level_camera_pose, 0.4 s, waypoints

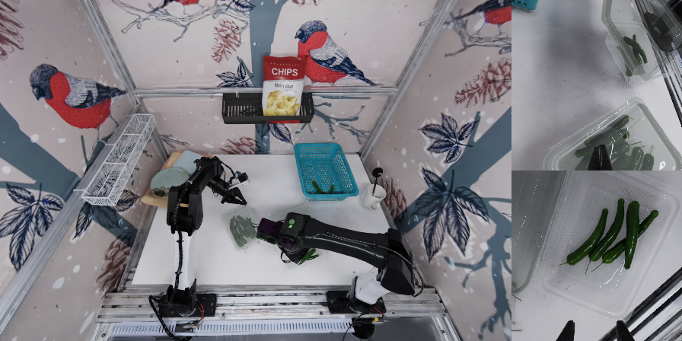R 130 763 262, 16 97 19, 68 3 -73, 28. L -53 774 463, 80 52 -31, -9 -41 -91, 0. Camera 898, 0 77 64, 100 0 0
R532691315516597519568503427028 L487694366580552469491459409000

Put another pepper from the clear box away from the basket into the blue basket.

R533692315519597518568500426027 L487694366579552469491459409000
